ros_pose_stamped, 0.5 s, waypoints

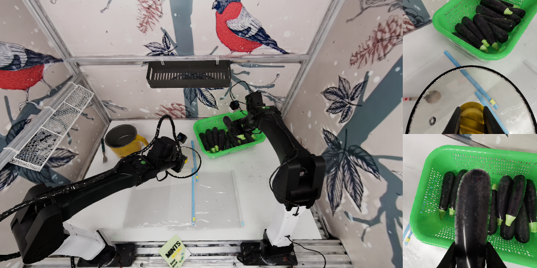R 472 -215 204, 46 31 -83, 47 -88 -7, 31. L 342 29 171, 61 -41 -67, -57 -82 -1, 27. Camera -52 -58 795, 64 0 -77, -1 -100 -1
right_pose: {position: {x: 0.4721, y: -0.2147, z: 0.2044}, orientation: {x: -0.931, y: -0.220, z: -0.271, w: 0.103}}
right_gripper: {position: 0.0305}
left_pose: {position: {x: 0.3425, y: 0.0289, z: 0.1712}, orientation: {x: 0.873, y: -0.275, z: 0.387, w: 0.114}}
left_gripper: {position: 0.0270}

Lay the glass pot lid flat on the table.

right_pose: {position: {x: 0.4731, y: -0.2147, z: 0.2029}, orientation: {x: -0.932, y: -0.220, z: -0.268, w: 0.103}}
right_gripper: {position: 0.0277}
left_pose: {position: {x: 0.3276, y: -0.0392, z: 0.1870}, orientation: {x: 0.836, y: -0.311, z: 0.423, w: 0.156}}
left_gripper: {position: 0.0234}
